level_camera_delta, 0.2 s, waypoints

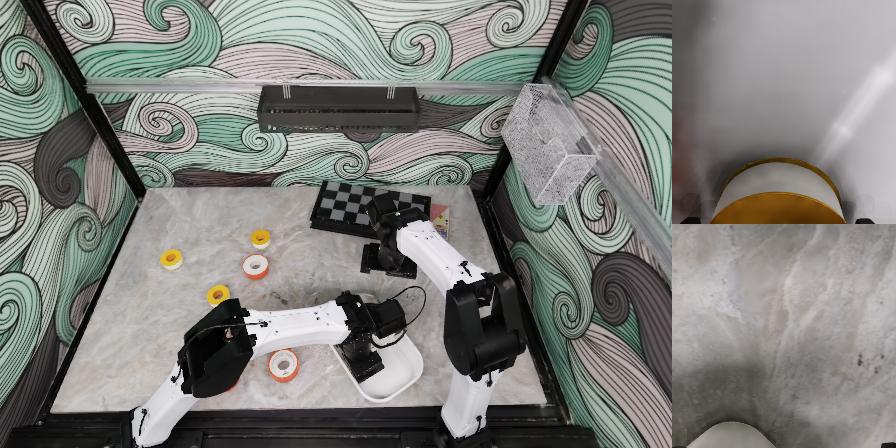R 129 771 497, 3 98 22, 99 0 -15, 80. L 57 866 311, 8 100 5, 50 0 -86, 66. Camera 888, 0 77 64, 100 -1 0

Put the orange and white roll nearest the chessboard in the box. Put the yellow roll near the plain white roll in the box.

R500500500500499501499 L498483499500499500499
